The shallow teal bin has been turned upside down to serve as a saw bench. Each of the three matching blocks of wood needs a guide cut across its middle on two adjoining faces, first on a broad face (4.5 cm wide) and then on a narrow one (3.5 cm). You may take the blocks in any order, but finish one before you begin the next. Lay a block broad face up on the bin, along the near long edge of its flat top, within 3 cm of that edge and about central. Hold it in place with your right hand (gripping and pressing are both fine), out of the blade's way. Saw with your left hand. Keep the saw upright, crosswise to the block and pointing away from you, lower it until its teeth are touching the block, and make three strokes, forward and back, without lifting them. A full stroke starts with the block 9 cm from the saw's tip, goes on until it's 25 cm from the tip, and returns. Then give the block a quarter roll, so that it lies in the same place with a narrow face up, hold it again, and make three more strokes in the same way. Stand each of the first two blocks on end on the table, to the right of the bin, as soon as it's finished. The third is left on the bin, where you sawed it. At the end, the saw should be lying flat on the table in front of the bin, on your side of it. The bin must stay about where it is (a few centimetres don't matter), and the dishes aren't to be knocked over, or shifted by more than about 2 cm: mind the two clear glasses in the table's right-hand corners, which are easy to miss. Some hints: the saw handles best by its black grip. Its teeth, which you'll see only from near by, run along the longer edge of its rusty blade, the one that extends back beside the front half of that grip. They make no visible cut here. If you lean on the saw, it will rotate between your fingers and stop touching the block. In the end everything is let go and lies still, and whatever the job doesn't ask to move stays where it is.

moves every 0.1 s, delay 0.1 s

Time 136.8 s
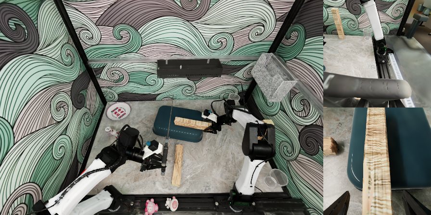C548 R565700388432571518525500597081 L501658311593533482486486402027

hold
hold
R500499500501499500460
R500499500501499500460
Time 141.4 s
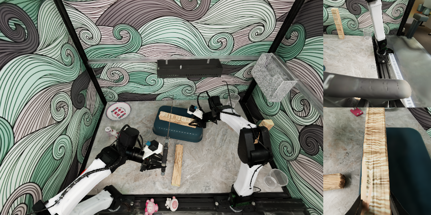C548 R540689388426564521525498597035 L501658311593533482486486402027

R501503499
R501510499499500498490
R501517499498500496490
R501522500497500495490 L501509496496502501490
R502526500497500494490 L502517493493503502490
R503528501497500493490 L502521491491504502490
R505524501498500493490 L502515492492504501490
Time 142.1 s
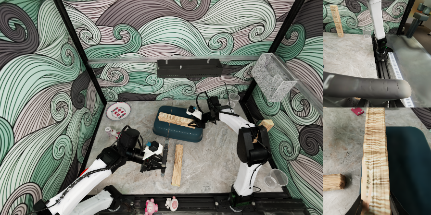C548 R539691388426564519525500597035 L501661310592534481486483402027

R506522501499501493490 L503510493493504499490
R506520501500501493490 L504506493494505498490
R506520501500501493490 L505507493494505498490
R506522501499501493490 L505507492494505498490
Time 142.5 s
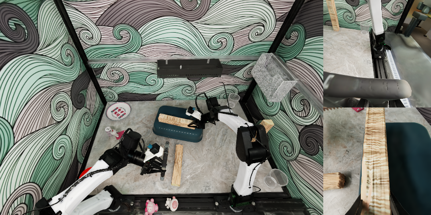C548 R539693388427566518524501597035 L501666309591535478485477404027

R506523501499501493490 L504506493494505498490
R506524501499500493490 L504506493494505498490
R506523501499500493490 L504505493494505499490
R506521501500500493490 L504504494495505499490
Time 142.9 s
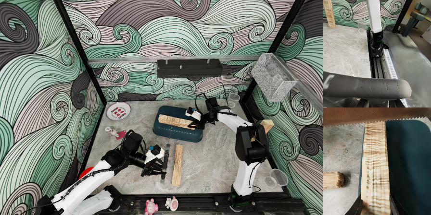C548 R539695388428567517524501597035 L501669307590534474484473405027

R506518501500501494490 L503502495496504498490
R506516501500501494490 L502500496497504498490
R506516501500501495490 L502499496497503498490
R506516501500501495490 L502498496497503498490
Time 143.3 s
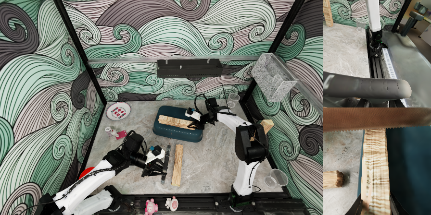C548 R539696388429568517524501597035 L502670307590534473483471406027

R505515500500500495490 L502498496498503498490
R504513499499500496490 L501499496498503498490
R502508498 L501500497498502499490
R501503498 L500501498
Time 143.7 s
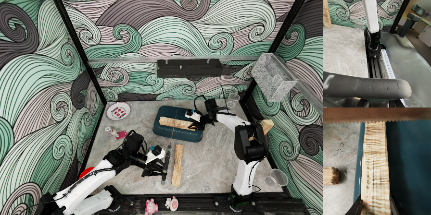C548 R540699389432571518525500597035 L502669306590532471481471406027

hold
hold
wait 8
R500500499 L501510500499501501490
R500500500 L502519500498502502490
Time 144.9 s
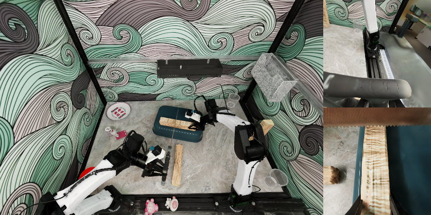C548 R540700389432571518524500597035 L502670306590531470480470407027

L500522497494501504490
L497520494491501506490
L499512503492501505490
L501511514492501505490
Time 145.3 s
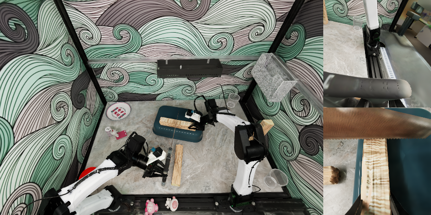C548 R540700389432571518524500597035 L503674306589532469479469407027

L507509540490501506490
L511505562488499506490
L514505582488497507490
L513507588489497508490
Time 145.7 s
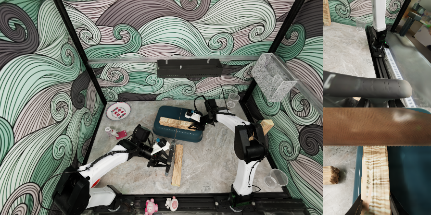C548 R541700389432571518525499597035 L509676326589532467478467408027

L511507578490498508490
L508507567491498508490
L500507536491498507490
L495506514491498507490
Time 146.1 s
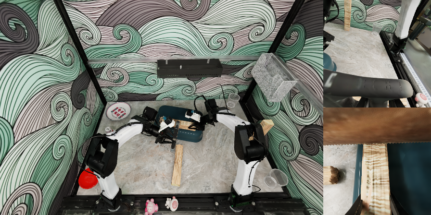C548 R541700389432571518525499597035 L515676350589532468478467408027

L487506479491497507490
L482505456490497507490
L475504425489496507490
L470500403486496509490
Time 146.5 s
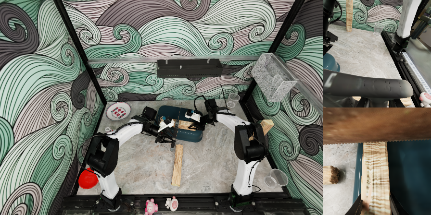C548 R541700389432571518524499597035 L513677347590531469479471407027

L472500396486497508490
L475501402487498507490
L481502428491498506490
L485504450493498505490
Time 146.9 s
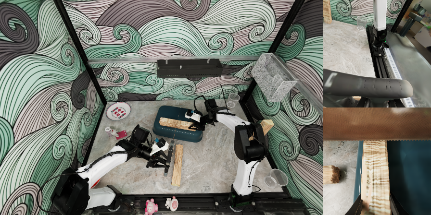C548 R541700388432571517524500597035 L504676314588532466478465409027

L494504488495497505490
L500506514496497505490
L509507546496497505490
L514504570495497506490
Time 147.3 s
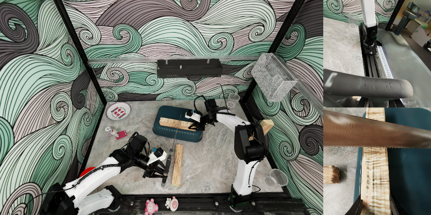C548 R541700388432571517524500597035 L504676309588531464476465410027

L516503588494496506490
L515504592493497507490
L512504579493498506490
L509504567493499506490
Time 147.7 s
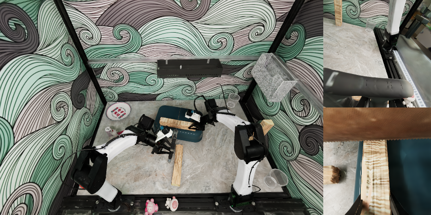C548 R541700389432571517524500597035 L512676338589533468479465409027

L501505536492499506490
L496504514493498506490
L487504478492498506490
L483503455491497506490
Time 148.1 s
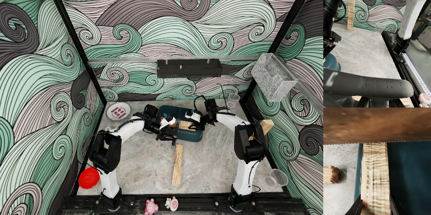C548 R541700389432571517524500597035 L516677353589532468479467408027

L475502424490497506490
L471499403487496507490
L473498397488498507490
L476498403490498506490
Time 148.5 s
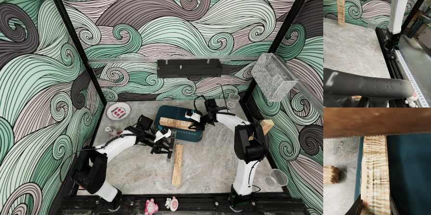C548 R541700389432571517524500597035 L508677330589533469480466408027

L481500429492498505490
L485502451494498504490
L495503489496497504490
L501506515498497504490
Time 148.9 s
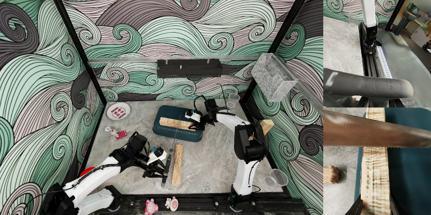C548 R541700389432571517524500597035 L502675305588531464476463410027

L509506548497497505490
L514504571496497505490
L517502589495496506490
L515503591494497506490
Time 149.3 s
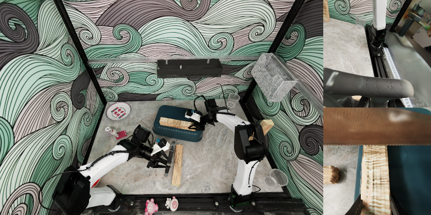C548 R541700389432571517524500597035 L509677325588533466479464409027

L512503579493498506490
L509504567493499506490
L501504536493499505490
L496504514492499506490
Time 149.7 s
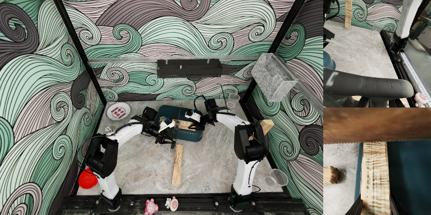C548 R541700389432571518525500597035 L515676350589533468480466408027

L487504478492498506490
L483502456491497506490
L475502424490497506490
L471498402487497507490
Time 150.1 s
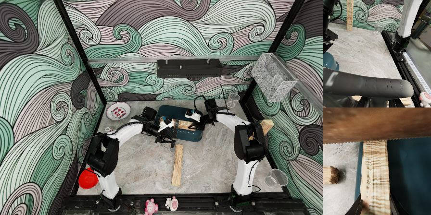C548 R541700389432571518525500597035 L512678344590533470480469407027

L473497397488498506490
L476498403490498505490
L481501429492498505490
L485502451494498505490
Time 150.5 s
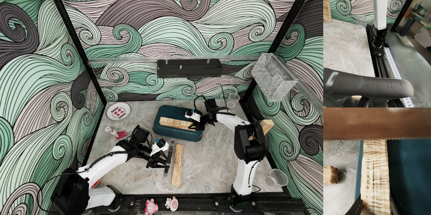C548 R541700389432571517525500597035 L504676313588532466478464409027

L495488482500497502490
L500475500506497499490
L502478507506497499490
L502481507506497499490
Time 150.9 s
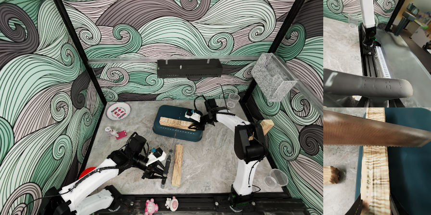C548 R541700389432571517525500597035 L502673304588531465477463410027

L501487505505497500490
L500491504504497501490
L500491504504497501490
L500491504503498500490
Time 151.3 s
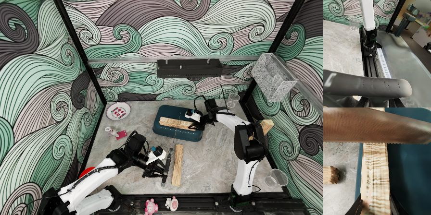C548 R541700389432571517525500597035 L502672305589532466477465409027

L500491503503498500490
L500494502
L500497502
hold
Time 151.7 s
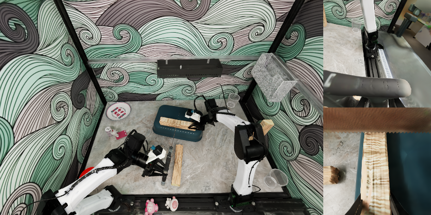C548 R541700389432571517525500597035 L503669306589532468478468408027

hold
hold
hold
hold
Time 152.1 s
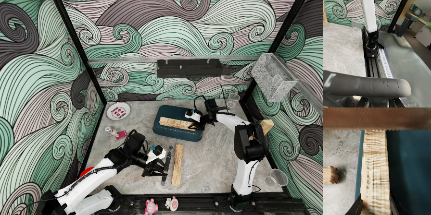C548 R541700389432571517524500597035 L502669306589533469479468408027

hold
R499483500502500504490 L500483501507500498490
R498466501504499507490 L500465503514499496490
R502452500505499508490 L494461513516494495490
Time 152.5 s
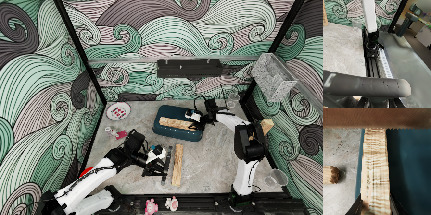C548 R540700388431571516524501597035 L503666306589534470480469407027

R506439500506499507490 L488465522516489494490
R505437504509500506490 L486480521511489496490
R517439503511500500490 L483497529504484498490
R528448498510500494490 L482505534499482499490
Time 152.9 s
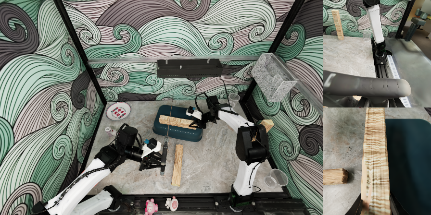C548 R541690387429569515522501598035 L500656312594530482487483402027

R525461498507500493490 L486507526498486499490
R534467498508501487490 L485510527498485498490
R540472496509501481490 L484512530498484497490
R537476498508502482490 L487511525499487497490
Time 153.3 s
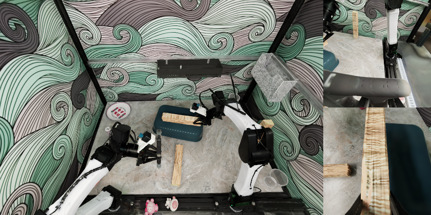C548 R546682385433572516520497598035 L495656321595530497504480402027

R542472498510502480490 L485508529499485497490
R545469498511502478490 L485507530500485496490
R542471499510502480490 L487507527501487496490
R546469498510502479490 L484510530500485497490
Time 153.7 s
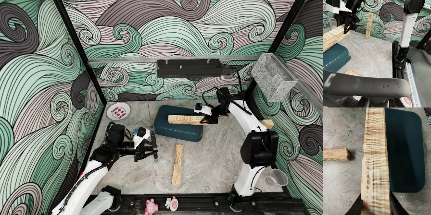C548 R556677383445582518518490598035 L490658330595528511519476405027

R549469496510502478490 L483511530499484497490
R546472496509502479490 L483511528499485498490
R549470496509502477490 L488510521500489499490
R551468496509502476490 L494507512502494500490
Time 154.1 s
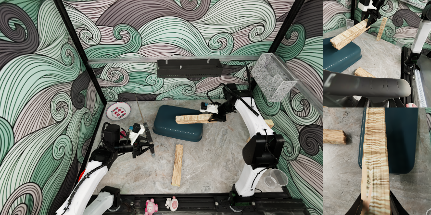C548 R566672382459588521514483598035 L485660337593527524531471409027

R546471497509502478490 L498506507503497500490
R550472496508503476490 L499507506503498500490
R553473495508503474490 L499507506503498500490
R547474497507503477490 L499507506503498500490
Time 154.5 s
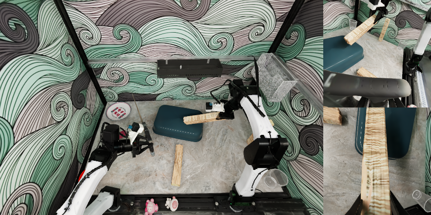C548 R577665381476594525508476597035 L485660338593526526533472410027

R550474499507503475490 L498506505502498500490
R553474499507503472490 L499503505
R557477501506502468490 L499500504
R560481503504503466490 L499499503
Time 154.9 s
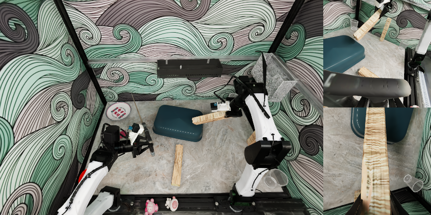C548 R586660380491595529502472596035 L485662339593526527534472410027

R560484505502503465490
R560487508501503465490
R559493510499503465490
R558496512498503464490
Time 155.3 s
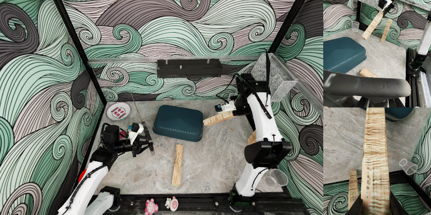C548 R597658380514595529492472596035 L484662340592526528535474410027

R557496514498504463490
R557495516498504463490
R554498516497504464490
R551499514496504466490
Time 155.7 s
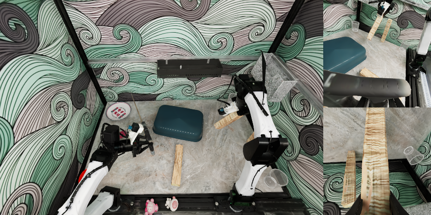C548 R607660383536590524483481597035 L484662340592526528535473410027

R545498511497504469490
R540496509498504473490
R536494508499504476490
R533493507499505478490
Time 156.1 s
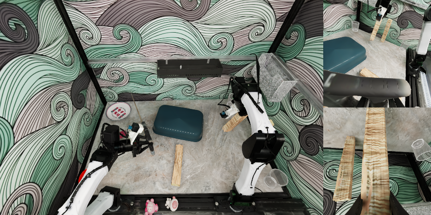C548 R614664385551584519479491597035 L484662340592526528535473410027

R531494506499505479490
R530495504499505480490
R530495503499505480490
R529494503499505480490
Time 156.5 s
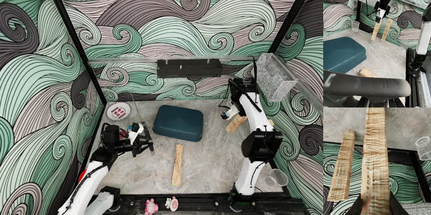C548 R617666386556581517477495597035 L484662340592526528535473410027

R528491503500505481490
R526489503500505483490
R524487502501505484490
R523486501501505485490
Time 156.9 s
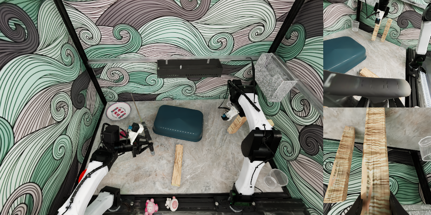C548 R618668387559579516476498597035 L484662340592526528535473410027

R523485500502505485490
R523485500502506485490
R520486500502505486490
R518488499501505488490
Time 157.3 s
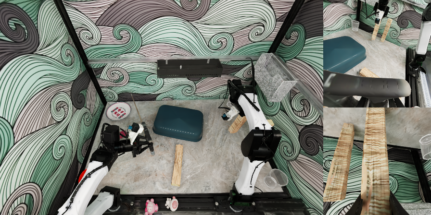C548 R619668387562577516477499597035 L484662340592526528535473410027

R515489498501504490490
R512490497500503492490
R509491497500503494490
R506493498500502496490
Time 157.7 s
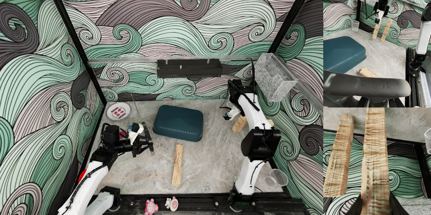C548 R622666387567573515479500598035 L484662340592526528535473410027

R503495499
R501497498
R500499498
R499500498
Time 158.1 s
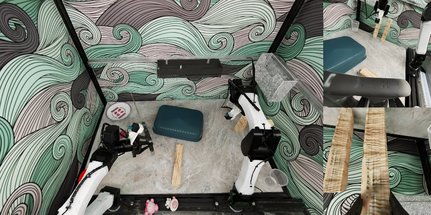C548 R624665388570570514480500598035 L484662340592526528535473410027

hold
hold
hold
hold
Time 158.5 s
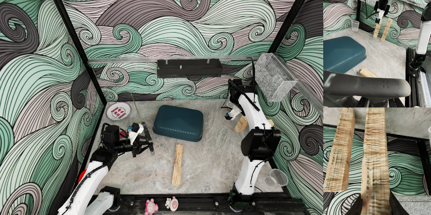C548 R624665387570570514480501598035 L484662340592526528535473410027

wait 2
R499509501
R498516501
R498522501500499500490
R498516501
R498509502503499499490
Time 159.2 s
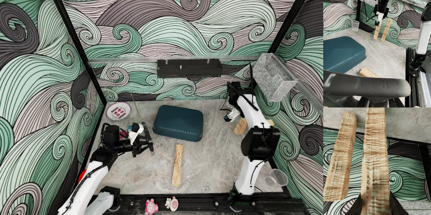C548 R624670387570571511480504598035 L484662340592526528535473410027

R498504503505499499490
R498505501504499499490
R499503499503499499490
R499500500504499499490
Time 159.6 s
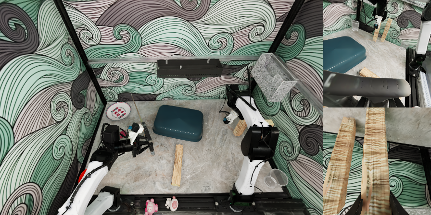C548 R624675387570571511480504598035 L484662340592526528535473410027

R499499499504499499490
R499500499504499499490
R499500500503499499490
R499499501503499499490
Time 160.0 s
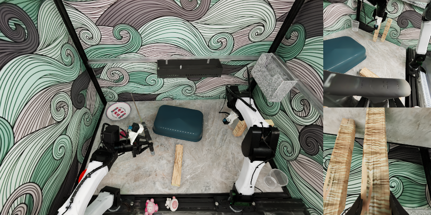C548 R624676387570571512480503598035 L484662340592526528535473410027

hold
hold
hold
hold
hold
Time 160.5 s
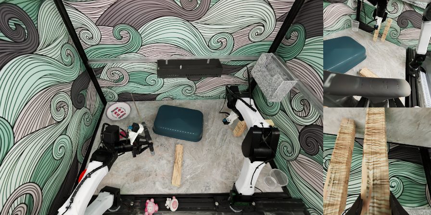C548 R624676387570571512480502598035 L484662340592526528535473410027

R499499502
R499499502
R500499502
R500499502
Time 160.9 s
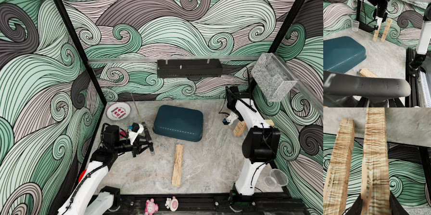C548 R623676387570570513480502598035 L484662340592526528535473410027

hold
hold
R499500496
R499500495
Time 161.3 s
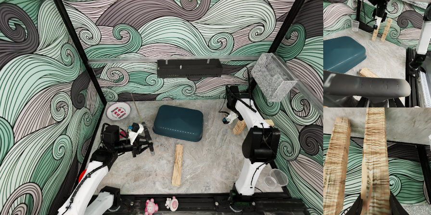C548 R623676388570569516479499598035 L484662340592526528535473410027

R499500495
R499500496497500500532
R499500496498500500532
R499500498499500500528
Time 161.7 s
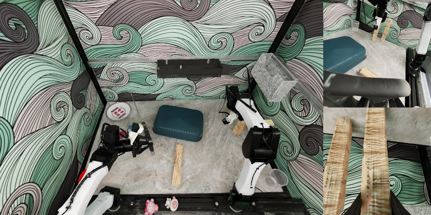C548 R624675387571569514480501598065 L484662340592526528535473410027

R498501499
R497502499
R497502500
R497501500
